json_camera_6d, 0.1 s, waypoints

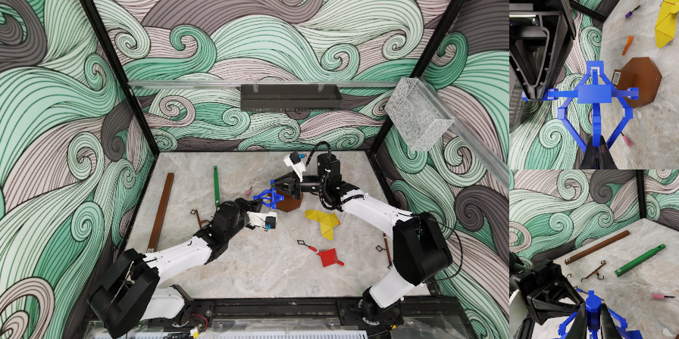R 70 50 795, -97 2 24, 20 -46 87, 13. L 18 113 814, 60 -42 68, 12 89 44, 4. Camera 876, 1 -65 -76
{"right": {"position": [0.070, 0.050, 0.795], "rotation": [-0.125, -0.890, -0.439, 0.201, -0.456, 0.867], "gripper": 0.013}, "left": {"position": [0.018, 0.113, 0.814], "rotation": [0.788, 0.187, -0.586, 0.116, 0.890, 0.441], "gripper": 0.004}}

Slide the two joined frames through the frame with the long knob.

{"right": {"position": [0.070, 0.050, 0.796], "rotation": [-0.122, -0.890, -0.439, 0.214, -0.455, 0.864], "gripper": 0.000}, "left": {"position": [0.019, 0.111, 0.813], "rotation": [0.789, 0.187, -0.586, 0.116, 0.891, 0.440], "gripper": 0.000}}
